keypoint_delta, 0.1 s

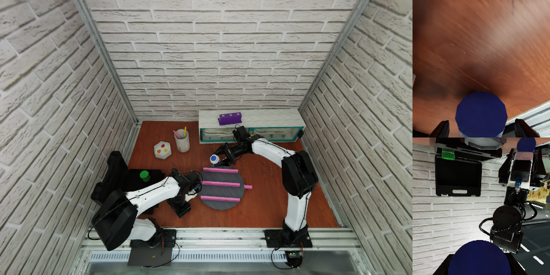R 41 692 416, -92 16 -36, 37 11 -92, 44. L -137 837 230, -14 98 -14, 68 0 -73, 63. Camera 879, 0 78 63, 100 0 0

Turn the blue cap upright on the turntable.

R500500500502500496498499505 L501510500507502503500502509
